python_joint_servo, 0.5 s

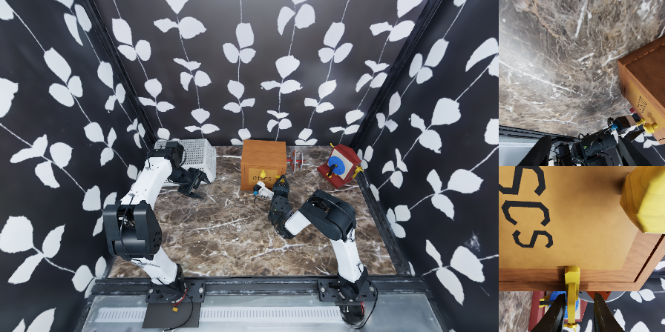R joints 45 122 44 84 60 -97, 400 -104 137, 96 -27 4, -3 5 100, 29. L joints 1 95 84 -71 30 -62, 321 224 176, 11 -51 -85, 86 -38 34, 60. Camera -122 56 856, 64 -1 -77, -1 -100 1
right.servo_j([0.789, 2.121, 0.769, 1.462, 1.052, -1.698])
right.gripper.move(0.029)
left.servo_j([0.013, 1.658, 1.473, -1.236, 0.524, -1.086])
left.gripper.move(0.060)

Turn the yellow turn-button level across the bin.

right.servo_j([0.825, 2.104, 0.730, 1.468, 1.088, -1.661])
right.gripper.move(0.030)
